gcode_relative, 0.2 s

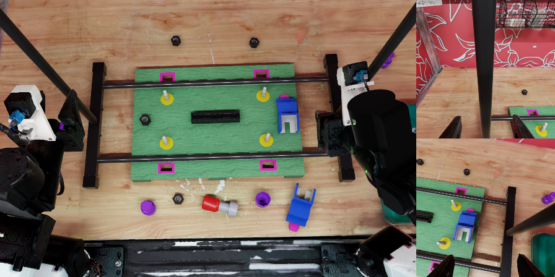R 253 -212 207, 72 10 -69, 17 -98 4, 66. L 275 284 244, 99 -1 -14, -1 -100 0, 49. Camera -7 3 846, 32 3 -95, -1 -100 -3

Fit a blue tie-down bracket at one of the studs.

T1 G91 G1 X12.4 Y21.0 Z-15.8 A-2.8 B15.3 C-2.0 S65.7
T2 G91 G1 X-0.2 Y-0.7 Z-0.2 A0.0 B0.0 C0.0 S49.8
